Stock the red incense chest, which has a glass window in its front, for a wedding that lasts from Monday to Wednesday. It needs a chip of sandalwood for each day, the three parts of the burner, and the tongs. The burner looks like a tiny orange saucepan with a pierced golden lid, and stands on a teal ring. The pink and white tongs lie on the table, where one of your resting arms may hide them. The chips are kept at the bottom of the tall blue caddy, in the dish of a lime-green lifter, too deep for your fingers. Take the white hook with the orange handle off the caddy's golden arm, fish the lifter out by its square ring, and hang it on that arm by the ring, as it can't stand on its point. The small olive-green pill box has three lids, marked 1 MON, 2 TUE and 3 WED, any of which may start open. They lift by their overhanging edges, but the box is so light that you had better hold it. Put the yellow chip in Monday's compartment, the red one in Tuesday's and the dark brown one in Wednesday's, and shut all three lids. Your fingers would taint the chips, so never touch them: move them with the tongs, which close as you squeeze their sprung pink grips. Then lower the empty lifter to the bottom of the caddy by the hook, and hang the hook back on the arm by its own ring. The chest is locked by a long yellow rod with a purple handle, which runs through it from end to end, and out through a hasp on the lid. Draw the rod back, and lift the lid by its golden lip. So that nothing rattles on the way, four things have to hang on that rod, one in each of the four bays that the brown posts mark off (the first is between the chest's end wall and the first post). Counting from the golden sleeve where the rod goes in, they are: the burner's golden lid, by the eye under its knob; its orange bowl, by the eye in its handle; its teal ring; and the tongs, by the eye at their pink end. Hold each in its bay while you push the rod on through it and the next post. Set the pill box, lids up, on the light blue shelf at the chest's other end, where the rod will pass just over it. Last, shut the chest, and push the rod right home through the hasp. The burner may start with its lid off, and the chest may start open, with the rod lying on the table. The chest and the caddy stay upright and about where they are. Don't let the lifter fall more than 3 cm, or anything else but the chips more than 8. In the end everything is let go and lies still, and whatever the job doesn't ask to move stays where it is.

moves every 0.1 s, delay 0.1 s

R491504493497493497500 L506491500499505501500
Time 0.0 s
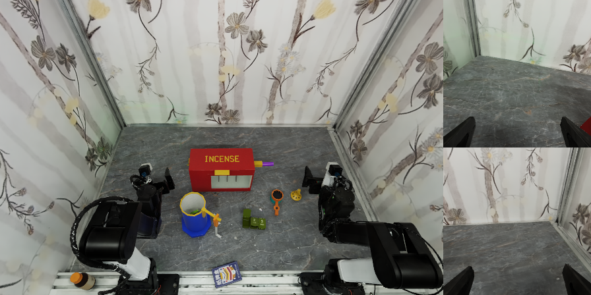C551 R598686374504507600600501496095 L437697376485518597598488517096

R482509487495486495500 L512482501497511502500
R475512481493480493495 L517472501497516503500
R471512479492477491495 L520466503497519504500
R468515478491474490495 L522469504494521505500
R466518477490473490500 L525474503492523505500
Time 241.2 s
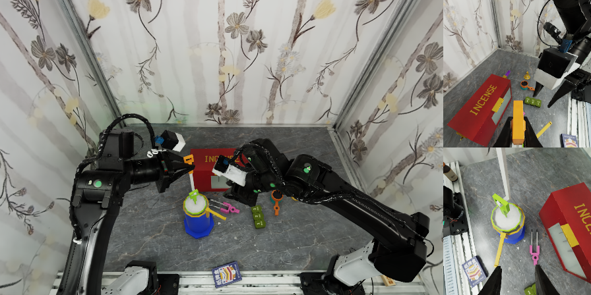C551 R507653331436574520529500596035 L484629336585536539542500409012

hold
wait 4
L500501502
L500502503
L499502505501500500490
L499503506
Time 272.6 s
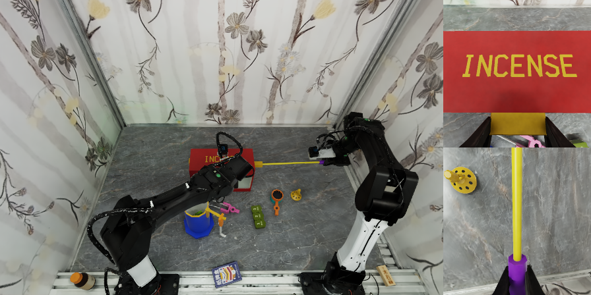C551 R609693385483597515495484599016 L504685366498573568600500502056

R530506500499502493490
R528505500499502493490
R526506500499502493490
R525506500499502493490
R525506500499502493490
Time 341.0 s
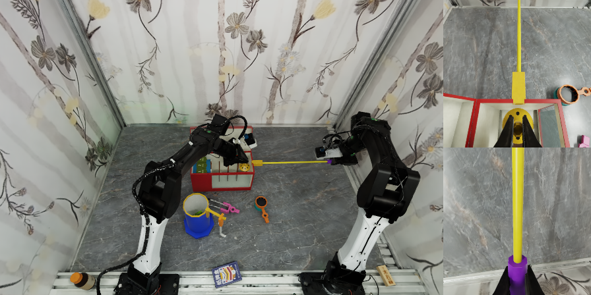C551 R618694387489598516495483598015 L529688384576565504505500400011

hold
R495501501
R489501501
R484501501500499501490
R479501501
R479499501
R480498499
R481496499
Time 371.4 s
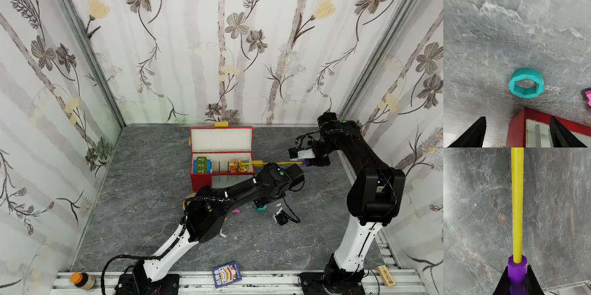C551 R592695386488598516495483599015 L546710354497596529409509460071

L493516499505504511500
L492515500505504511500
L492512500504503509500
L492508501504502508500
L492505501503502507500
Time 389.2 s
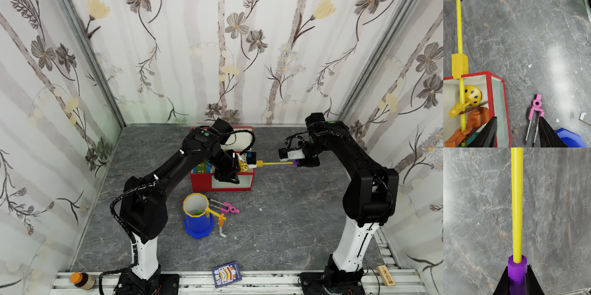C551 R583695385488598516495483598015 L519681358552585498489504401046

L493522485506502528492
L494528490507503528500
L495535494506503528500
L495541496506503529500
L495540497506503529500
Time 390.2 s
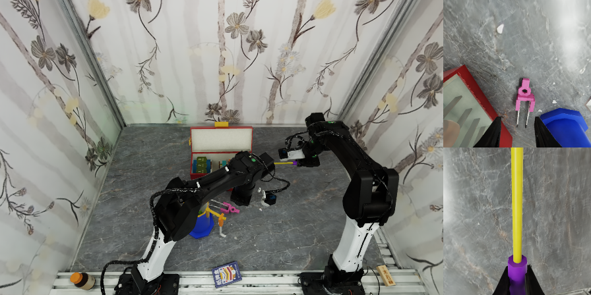C551 R583695385488598516495483598015 L522704347493600507470504405038

L492514501505501516500
L491511501504500514500
L492509500504500513500
L494510499503501513500
L494512497502501513500
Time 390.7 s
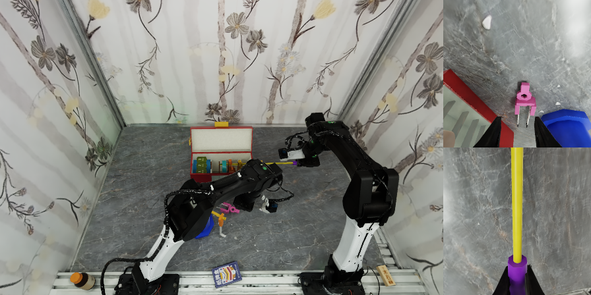C551 R583695385488598516495483598015 L522710347479597512467504406038

L493512496502501512500
L492511497502501512500
L492510497502501512500
L492508498502501511500
L492505499501500509500
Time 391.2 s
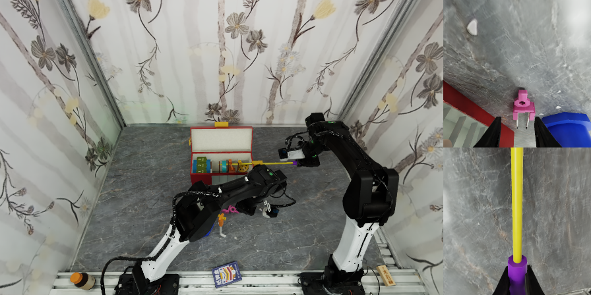C551 R583695385488598516495483598015 L522714346472595514464503407038

L492502499501500508500
L492501500501500507500
L492502499501500507500
L492503499501500507500
L493503499500500505500
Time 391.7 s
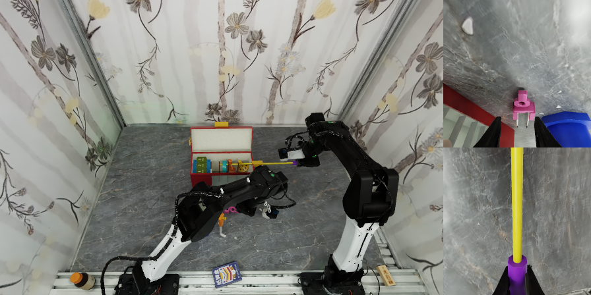C551 R583695385487598516495483598015 L522714346469594515464502407038

L496501499500500504500
L498499500
hold
hold
hold
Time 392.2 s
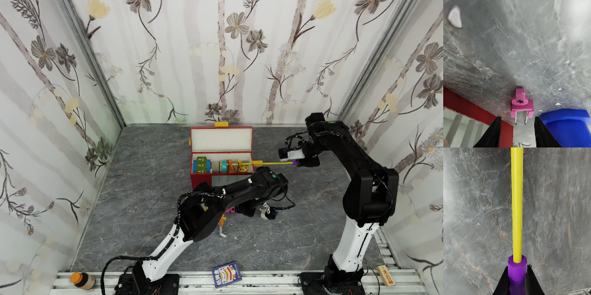C551 R582695385487598516495483598015 L521714346465592515464501407038

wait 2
L500508499
L499514499499500501500
L499514499
L499518499
L499517499
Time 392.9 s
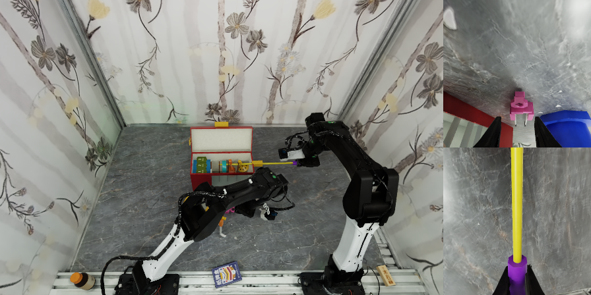C551 R582695385487598516495483598015 L520716346464592514464500407038

L499517499
L500514499
L500513500
L501514500
L500515500
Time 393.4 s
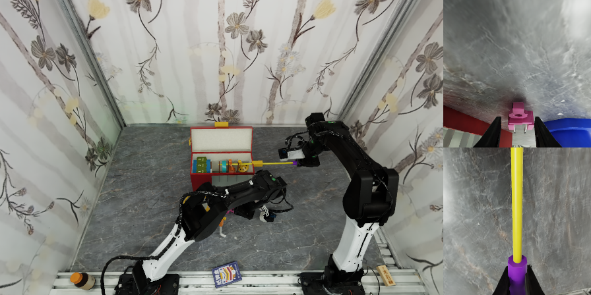C551 R582695385487598516495483598015 L520720346464592514464500407038

L500515499
L499512499
L500508500
L500506500
L499506499
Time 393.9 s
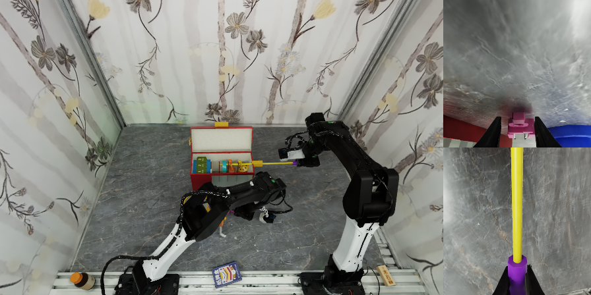C551 R582695385487598516495483598015 L520722346464592514464500407038

L499506499
L499505499
L500502500
hold
hold
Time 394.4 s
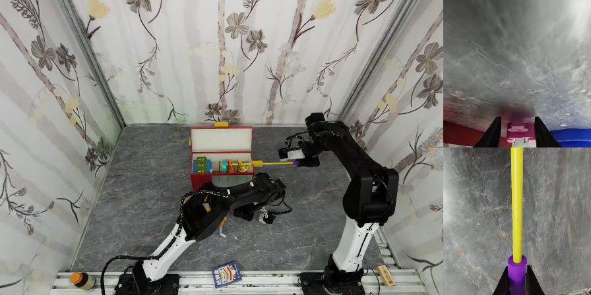C551 R582695385487598516495483598015 L520723345464592514464500407038

hold
L499500499500500500468
L500500500500500500468
L500499500500500500485
L500499500500500500494
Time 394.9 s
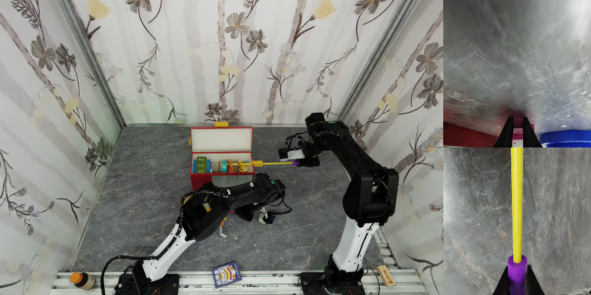C551 R582695385487598516495483598015 L520724345464592514464500407012

L500499500500500500494
L500499500500500500494
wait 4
L500487500
L500476500
L500463499500500497490
L499453499500500494490
L496444497499499487490
L495436496498499479490
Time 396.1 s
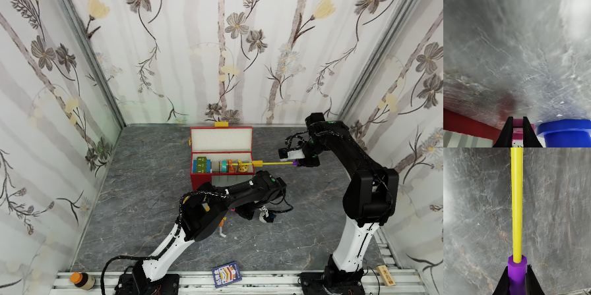C551 R582695385487598516495483598015 L520718345464592513464500407012

L494433495498499474490
L492438496497499472490
L496445497497500472490
L500450497496501471490
L501450497497501471490
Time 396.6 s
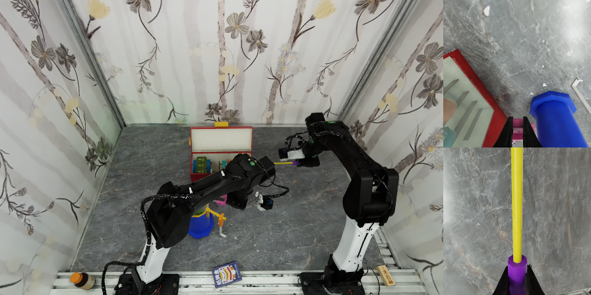C551 R582695385487598516495483598015 L516695343491599511469508405012

L501448498497501470490
L501446501498502469490
L501445503499502468490
L501446507500502468490
L502447509500503468490
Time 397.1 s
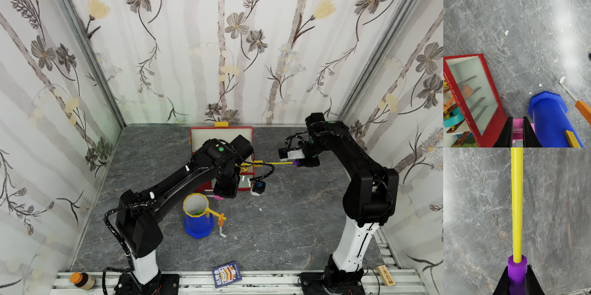C551 R582695385487598516495483598015 L512678343521597508476513404012

L503446513501504467490
L503444517503504466490
L504438521505504464490
L504433524507504463490
L504431526508504463490
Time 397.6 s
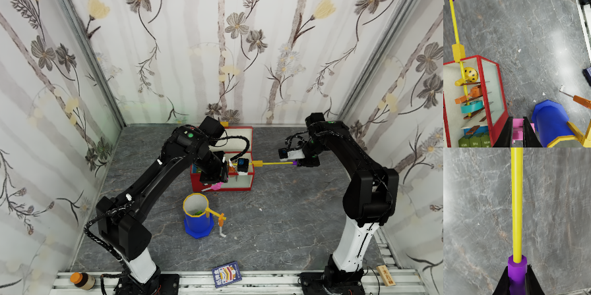C551 R582695385487598516495483598015 L507666350549587505485514402012

L502433527508504463490
L500442531505503465490
L498452536502503466490
L502466528502504474490
L500478529499503476490
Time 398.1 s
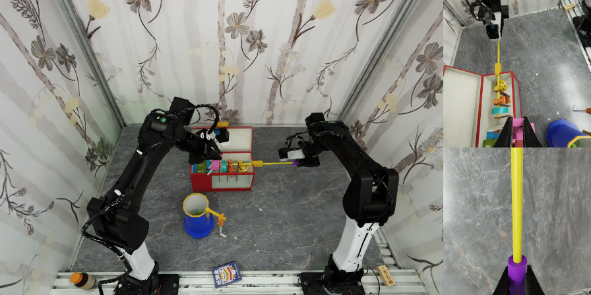C551 R582695385487598516495483598015 L502651362574566509497516401012

L498482530497503477490
L498480528498502479490
L494483530498501481490
L495485523497501483490
L496484520498501483490
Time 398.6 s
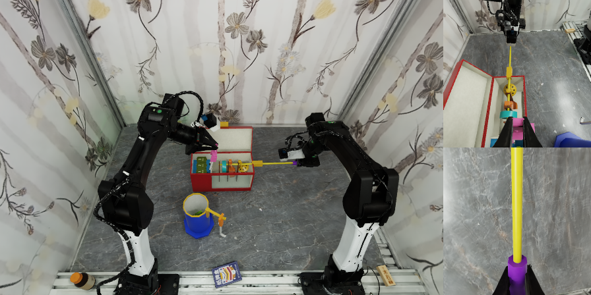C551 R582695385487598516495483598015 L499653374584554505503505400012

L496485517498501485490
L497485514499501486490
L499482510501502488490
L501484505502502489490
L501486503503502491490
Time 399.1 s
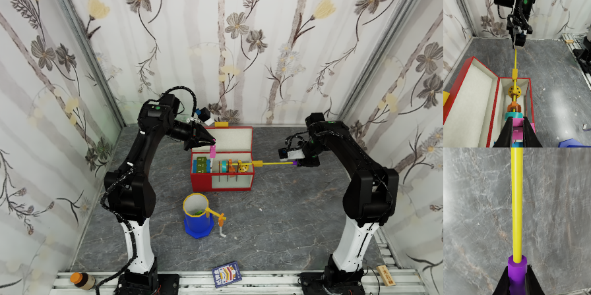C551 R582695385487598516495483598015 L497655380588548503505498400012

L501489502504502491490
L500493503504502492490
L500495503503502492490
L500492504504501492490
L500490504505501492490
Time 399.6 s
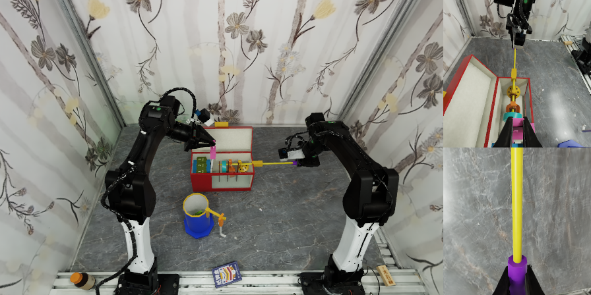C551 R582695385487598516495483598015 L497657380588547502505496400012

L500489503505501492490
L500486502505501492490
L500486502506502493490
L500486501506502494490
L500487501506502494490
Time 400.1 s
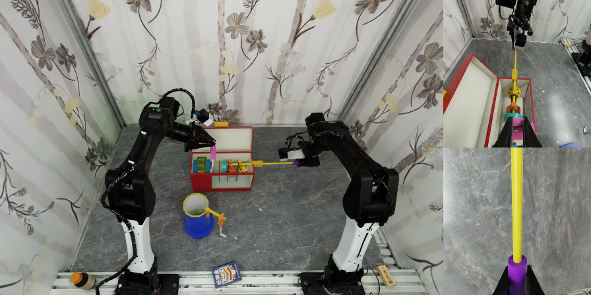C551 R582695385487598516495483598015 L497658381590544502505495400012

L500487501506502495490
L500488500505501495490
L500490499503501497490
L500492498
L500493498
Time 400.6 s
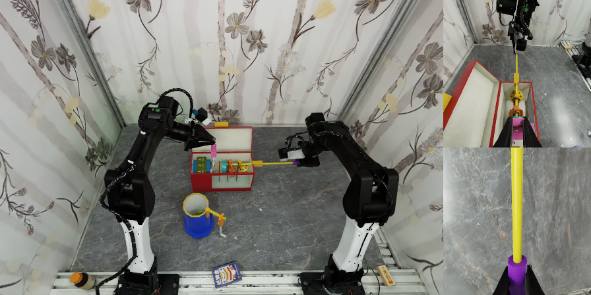C551 R582695385487598516495483598015 L497656381591541502504498400012

L500494498
L500495498
L500495499
L500496499
hold
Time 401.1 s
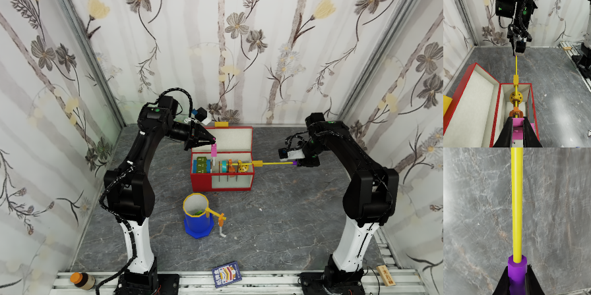C551 R582695385487598516495483598015 L497655381592540503503499400012

hold
hold
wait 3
L501504502
L503507504501499500490
L503516504
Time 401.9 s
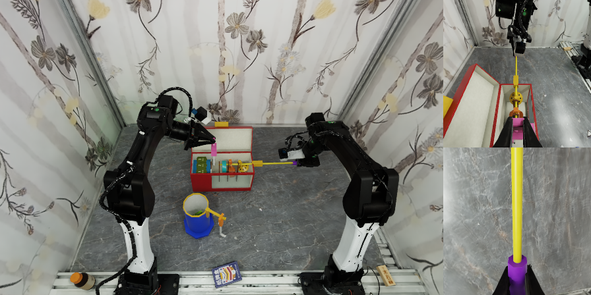C551 R582695385487598516495483598015 L497654381592540503503500400012

L504525504
L503533504
L502534505
L502528504
L502523503
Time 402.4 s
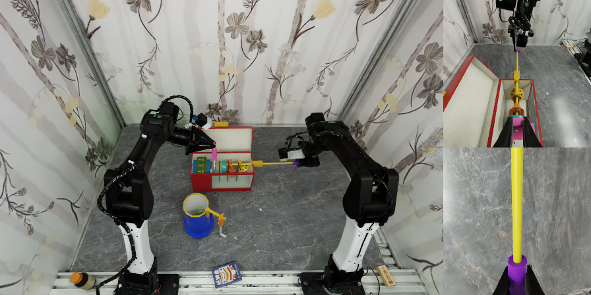C551 R582695385487598516495483598015 L497662381592539503504499400012

L502519503
L501518502
L501518502
L501515501
L501515501
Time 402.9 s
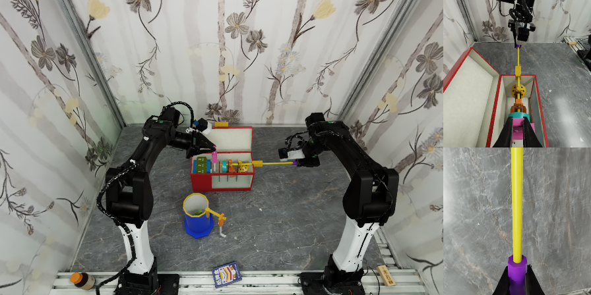C551 R582695385487598516495483598015 L497667382592539504504500400012

L501515500
L501517500
L501517499
L501514500
L501512500
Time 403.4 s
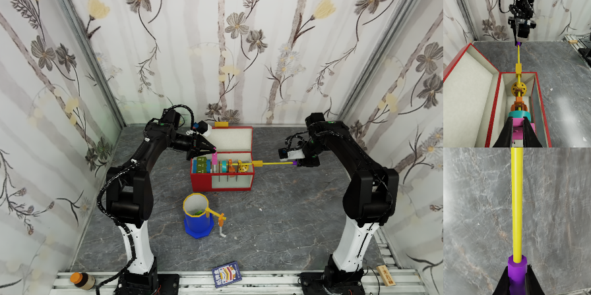C551 R582695385487598516495483598015 L497670382592539504504501400012

L501510500
L501510499
L501510499
L501510499
L501508499
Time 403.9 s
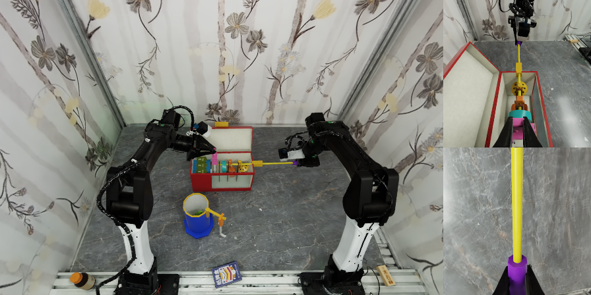C551 R582695385487598516495483598015 L497671382592539504504501400012

L501505500
L501503500
L501502500
hold
hold
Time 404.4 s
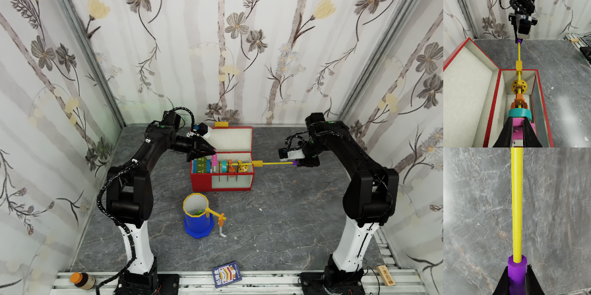C551 R582695385487598516495483598015 L497673382592539504505500400012

hold
hold
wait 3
L500502499
L500505499
L501511499
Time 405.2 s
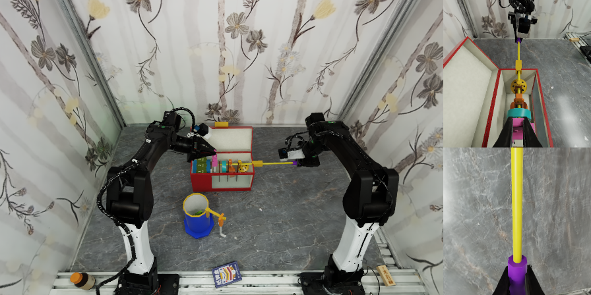C551 R582695385487598516495483598015 L497673382592540504505500400012

L501515500
L501519501
L500520502
L500514503
L500513504
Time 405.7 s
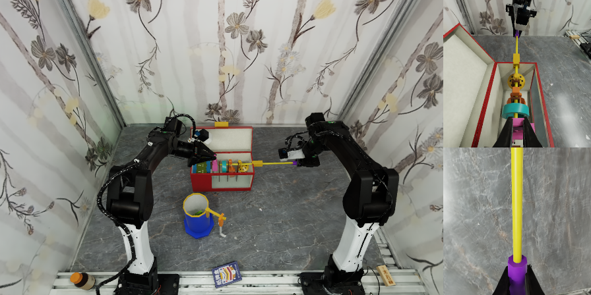C551 R582695385487598516495483598015 L498679381592540504504499400012

L500513505
L500516504
L500514503
L500514503
L500515504
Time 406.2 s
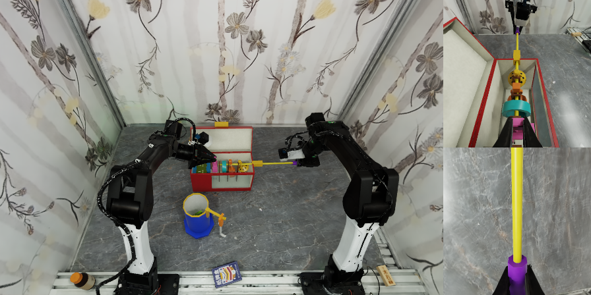C551 R582695385487598516495483598015 L498682381592540505504501400012

L500515503
L500517503
L500518503
L500518503
L500516504
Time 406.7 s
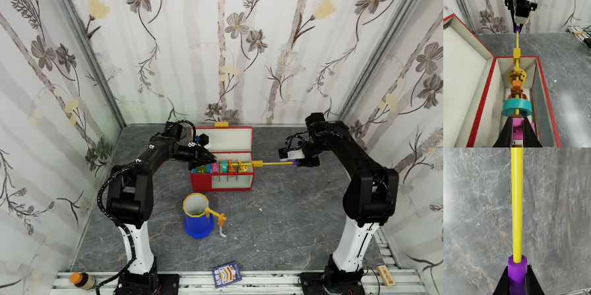C551 R582695385487598516495483598015 L498684381592539505504503400012

L500514504
L500514503
L500514503497501500490
L500514503497501500490
L500513502497500500490
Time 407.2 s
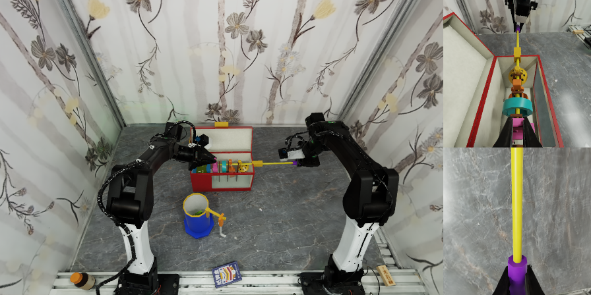C551 R582695385487598516495483598015 L498685381592539505504503400012

L500507502
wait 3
R496499500
R492500500
R488499499
R485499499
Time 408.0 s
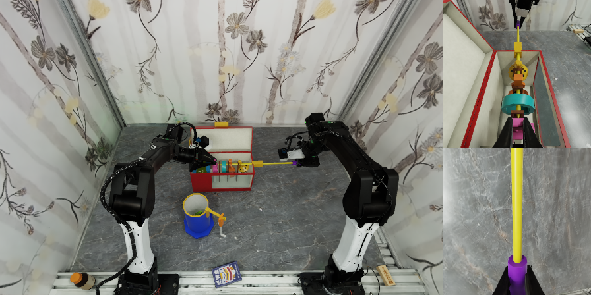C551 R582695385487598516495483598015 L498688382592540504504501400012

R485499500
R485499500
R487499500
R487499500
R489500500
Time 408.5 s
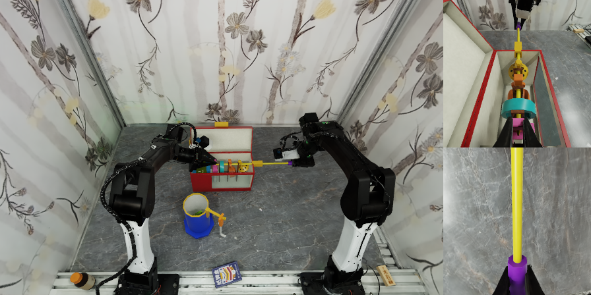C551 R577695385488598516496483598015 L498688382592540504504501400012

R488500500
R488500500499500501490
R488500500
R491500500
R492500500
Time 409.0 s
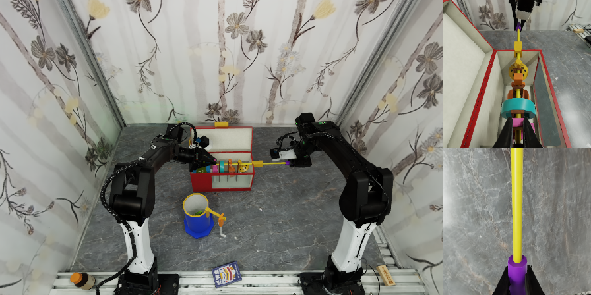C551 R575695385488598517496483598015 L498688382592540504504501400012

R493501501
R492501500
R492500501
R493500501
R493501502
R494501502
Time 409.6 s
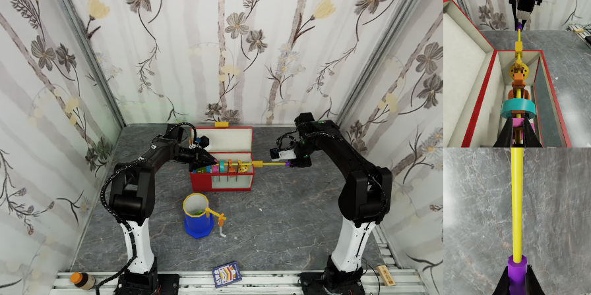C551 R574695384488598515497485599015 L498688382592540504504501400012

R495500502
R499500502
R502500502
R503500502
R502500502
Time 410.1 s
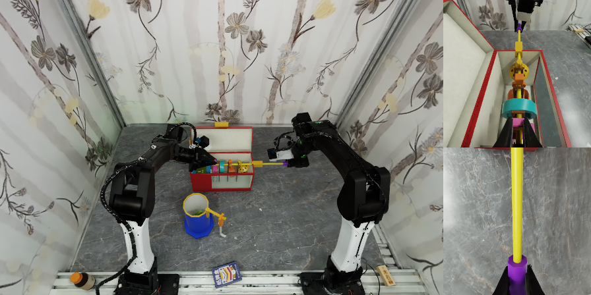C551 R572695384488598515496484599015 L498688382592540504504500400012

R502500502
R502500501
R502500501
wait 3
L500499500500500500520
L500499500500500500520
L500499500500500500516
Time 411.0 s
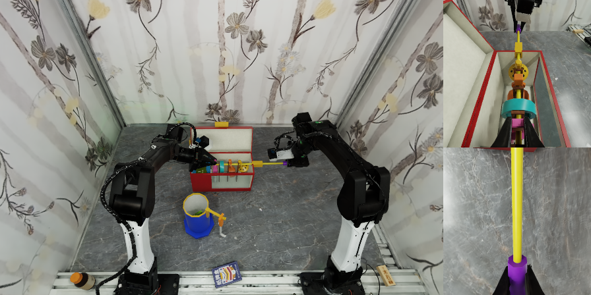C551 R572695385488598515496484599015 L498688382592539504504500400023

hold
hold
hold
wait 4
L499488500
L500477500
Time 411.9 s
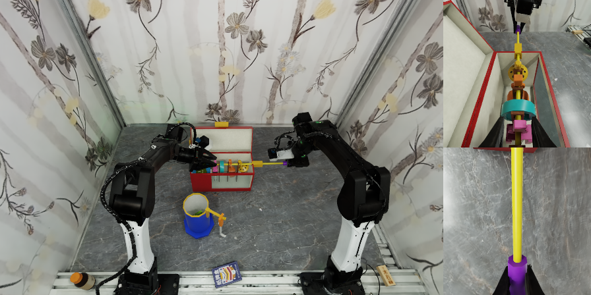C551 R572695385487598515496484599015 L498688382592539504504500400031

L501459505499496502500
L503447509498492502500
L505435516496484504511
L507429521494478505511
L509434524492474506512
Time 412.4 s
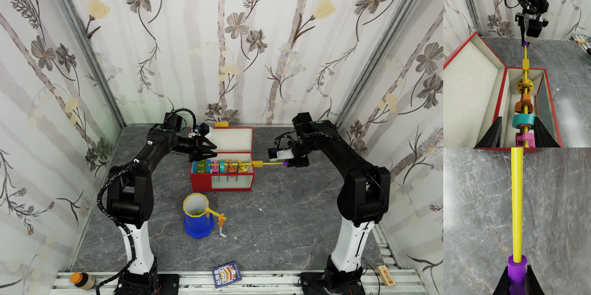C551 R572695385487598515496484599015 L499672386591540510512498401039

L507443526491472507506
L504461525491470507507
L501474523490468508500
L500487521490467508506
L499487522493467508500
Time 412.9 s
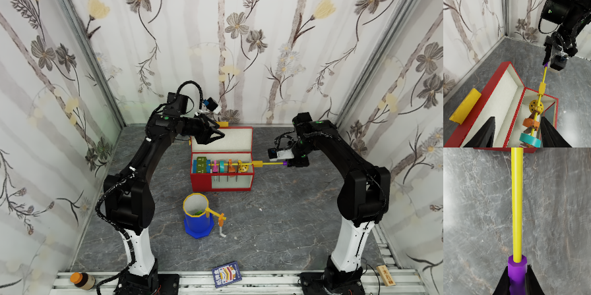C551 R572695385487598515496484599015 L503655394582548531540490409052

L497486521495467508505
L495485521497467508500
L494487521498467508505
L493490521498467508500
L492495522497466508506
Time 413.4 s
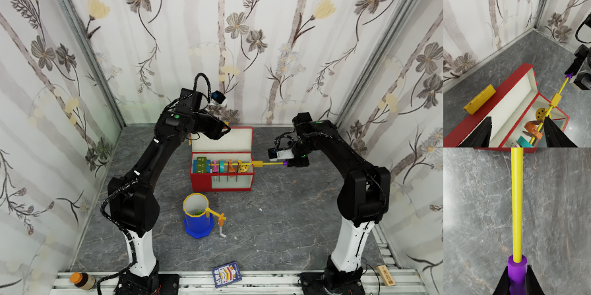C551 R572695385487598515496484599015 L506653398564559550568488428059

L492500523496466508500
L491509524495466508507
L489515522494465509505
L487517520495465508507
L486515518496466508500
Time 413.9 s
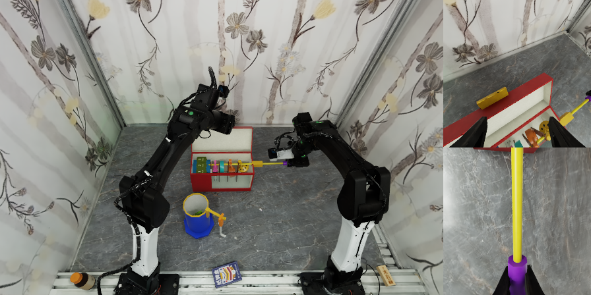C551 R572695385487598515496484599015 L507653403540566563588490454070

L486510514498473506500
L486508513500476506509
L486508511500477505509
L488508512500477505500
L490508511501481505500
